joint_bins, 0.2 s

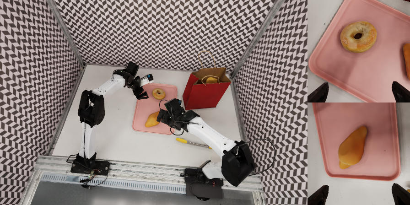R joints 40 79 56 -37 -1 53, 260 -86 130, 35 32 -88, -16 -90 -40, 93. L joints -21 125 106 -45 22 39, 463 60 102, 22 -48 -85, -90 -43 1, 92. Camera -130 -41 975, 51 3 -86, 8 -100 1

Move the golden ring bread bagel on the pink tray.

128 128 128 128 128 128 254 130 123 124 126 129 130 255
